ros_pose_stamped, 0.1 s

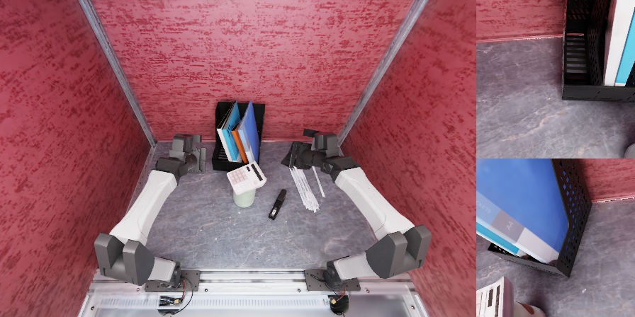R 387 -153 250, 69 44 -57, 22 -89 -41, 51. L 377 231 233, 73 -9 -67, -10 -99 1, 58. Camera -103 61 880, 63 -1 -77, 0 -100 1
right_pose: {position: {x: 0.3868, y: -0.1532, z: 0.2499}, orientation: {x: -0.887, y: -0.019, z: -0.396, w: 0.238}}
right_gripper: {position: 0.0512}
left_pose: {position: {x: 0.3768, y: 0.2313, z: 0.2327}, orientation: {x: 0.914, y: -0.045, z: 0.403, w: 0.027}}
left_gripper: {position: 0.0581}

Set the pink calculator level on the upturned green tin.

right_pose: {position: {x: 0.3877, y: -0.1530, z: 0.2480}, orientation: {x: -0.888, y: -0.020, z: -0.393, w: 0.238}}
right_gripper: {position: 0.0516}
left_gripper: {position: 0.0578}
